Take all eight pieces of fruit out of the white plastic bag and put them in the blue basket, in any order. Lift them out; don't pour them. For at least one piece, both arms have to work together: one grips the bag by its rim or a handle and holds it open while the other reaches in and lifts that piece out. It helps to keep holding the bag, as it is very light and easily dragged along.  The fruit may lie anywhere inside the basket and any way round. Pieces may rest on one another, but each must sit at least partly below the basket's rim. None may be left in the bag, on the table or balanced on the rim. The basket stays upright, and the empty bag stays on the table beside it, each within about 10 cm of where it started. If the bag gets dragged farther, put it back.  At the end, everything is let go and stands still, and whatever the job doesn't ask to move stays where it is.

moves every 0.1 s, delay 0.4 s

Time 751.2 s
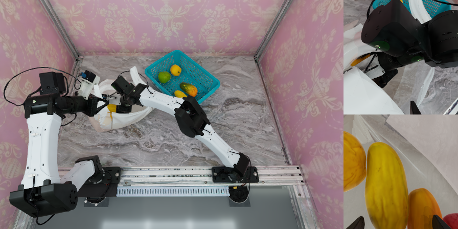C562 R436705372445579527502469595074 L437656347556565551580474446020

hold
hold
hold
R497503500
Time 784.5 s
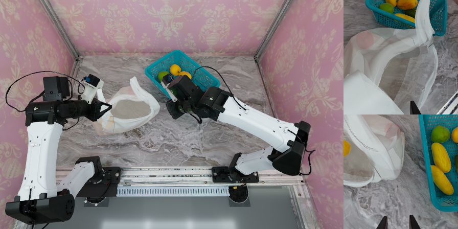C562 R502658345461577550580502560023 L441656343556566550579476444020

R502504505502502498500 L502501500
R501503504
R500503503
R499501502
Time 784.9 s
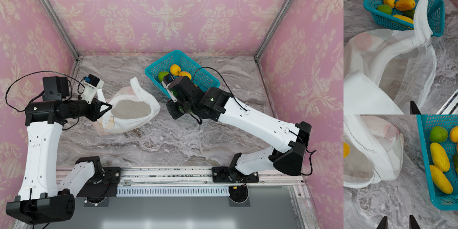C562 R503658345461576551581501559023 L441655343558565550578475442020

R499501501
R499502500
R499502500
R499502500
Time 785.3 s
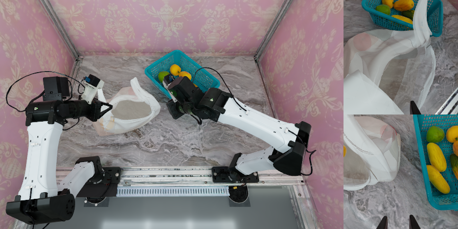C562 R503658346463576553582499558023 L442655343558564550577475442020

R499502500
R499502500
hold
hold
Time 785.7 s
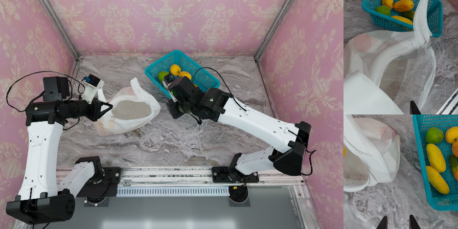C562 R503658346463576553582499558023 L442655343558564550577475442020

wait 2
R492501499
R484501499
R464503498
R449499499501502501500
R436495501502504503500
